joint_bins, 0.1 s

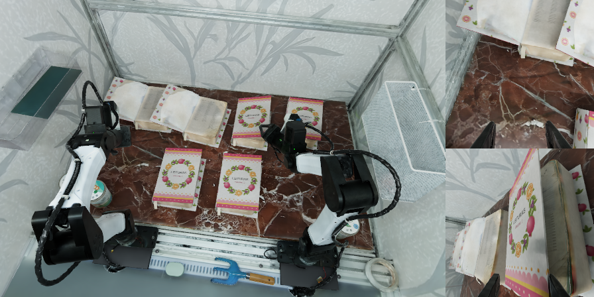R joints 14 99 42 31 -16 50, 428 -147 115, 76 49 -43, -3 -63 -77, 44. L joints 13 63 49 -35 -2 0, 300 370 183, 64 15 -76, 22 -98 0, 45. Camera -183 -19 918, 54 3 -84, 9 -100 2

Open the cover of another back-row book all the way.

137 125 137 114 142 120 121 128 128 128 128 128 128 121
